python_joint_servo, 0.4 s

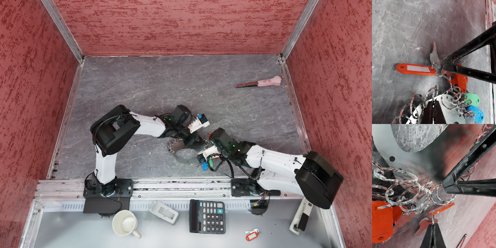R joints 50 61 18 -14 16 -76, 193 -150 40, 57 22 -79, 67 44 60, 1. L joints -49 113 55 6 38 -3, 201 -90 28, -15 -77 -62, -83 -25 51, 2. Camera -189 -20 968, 46 0 -89, -1 -100 -1
right.servo_j([0.880, 1.060, 0.319, -0.236, 0.284, -1.320])
right.gripper.move(0.001)
left.servo_j([-0.861, 1.973, 0.964, 0.109, 0.663, -0.046])
left.gripper.move(0.002)

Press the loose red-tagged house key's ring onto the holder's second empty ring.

right.servo_j([0.890, 1.073, 0.323, -0.210, 0.304, -1.294])
right.gripper.move(0.000)
left.servo_j([-0.853, 1.976, 0.948, 0.137, 0.716, -0.017])
left.gripper.move(0.000)
